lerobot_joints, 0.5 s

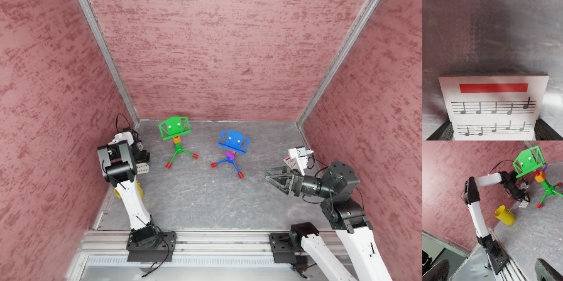R joints 10 32 46 -23 -62 38, 145 -130 362, 32 94 -9, 64 -29 -72, 85. L joints 21 127 92 -56 1 11, 383 454 14, 0 -1 -100, 19 -98 1, 77. Camera -120 75 863, 63 -2 -78, 0 -100 3
{"right_j1.pos": 9.7, "right_j2.pos": 31.9, "right_j3.pos": 45.6, "right_j4.pos": -22.8, "right_j5.pos": -61.7, "right_j6.pos": 38.1, "right_grip.pos": 92, "left_j1.pos": 21.1, "left_j2.pos": 126.6, "left_j3.pos": 92.4, "left_j4.pos": -56.2, "left_j5.pos": 1.0, "left_j6.pos": 10.8, "left_grip.pos": 84}

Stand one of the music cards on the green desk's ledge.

{"right_j1.pos": 9.7, "right_j2.pos": 31.9, "right_j3.pos": 45.6, "right_j4.pos": -22.8, "right_j5.pos": -61.7, "right_j6.pos": 38.1, "right_grip.pos": 93, "left_j1.pos": 19.9, "left_j2.pos": 117.3, "left_j3.pos": 93.0, "left_j4.pos": -62.9, "left_j5.pos": 0.7, "left_j6.pos": 8.5, "left_grip.pos": 77}
